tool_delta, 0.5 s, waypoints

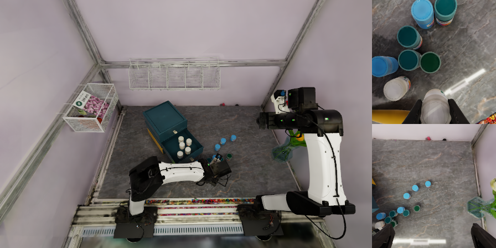R 363 501 421, -1 77 64, 100 0 2, 89. L 134 817 302, 18 92 36, 84 4 -55, 32. Camera 891, 1 78 62, 100 -1 0

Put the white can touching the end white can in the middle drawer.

R500500500500500500500 L566438395472498552493
